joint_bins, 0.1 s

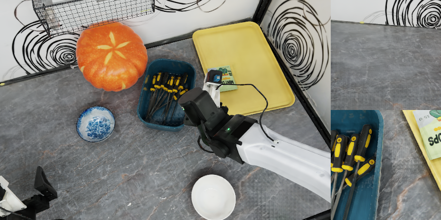R joints 26 98 60 -14 29 43, 418 -195 121, 70 -20 -68, -41 -90 -15, 32. L joints -2 89 12 63 -5 -4, 366 305 119, 97 5 -23, 6 -100 5, 88. Camera 148 -3 754, 41 -13 -90, -31 -95 0

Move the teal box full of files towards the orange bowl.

129 131 130 129 131 129 96 128 128 128 128 128 128 255
